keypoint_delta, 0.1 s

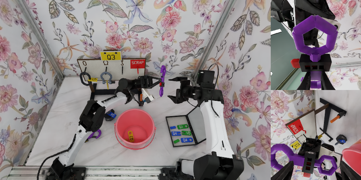R 187 550 473, -59 51 63, -2 76 -65, 81. L 133 537 517, 89 -41 -17, 44 71 55, 20. Camera 880, 1 77 64, 100 -1 0

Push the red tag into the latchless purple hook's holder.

R498503491481445493508485542 L500506502492488491509516513
